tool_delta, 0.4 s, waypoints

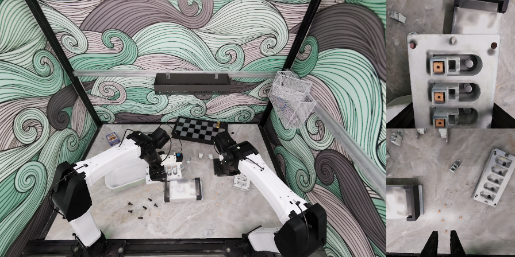R 135 666 384, -4 96 29, 100 2 6, 15. L -131 707 401, 22 97 4, 19 -1 -98, 80. Camera 854, 1 72 69, 100 -1 0

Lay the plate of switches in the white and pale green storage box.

R500500500500500500499 L380419469506503488480
